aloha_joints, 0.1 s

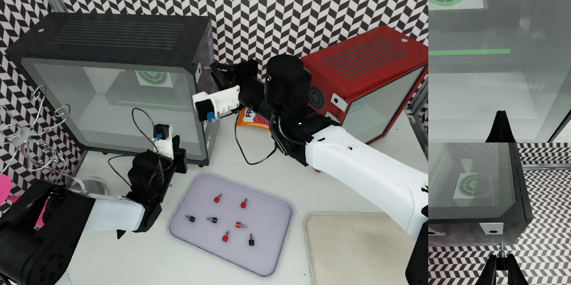R joints 32 107 91 18 -13 -90, 484 45 370, 71 71 2, -2 -1 100, 13. L joints -20 106 40 60 -11 -1, 469 170 151, 98 -16 -12, -16 -99 0, 0. Camera 2 -2 725, 62 9 -78, 5 -100 -8
[-0.344, 1.853, 0.705, 1.041, -0.185, -0.017, 0.00, 0.552, 1.875, 1.587, 0.318, -0.229, -1.576, 0.14]

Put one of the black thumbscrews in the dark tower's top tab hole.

[-0.344, 1.853, 0.705, 1.041, -0.185, -0.017, 0.00, 0.557, 1.885, 1.590, 0.300, -0.224, -1.568, 0.07]
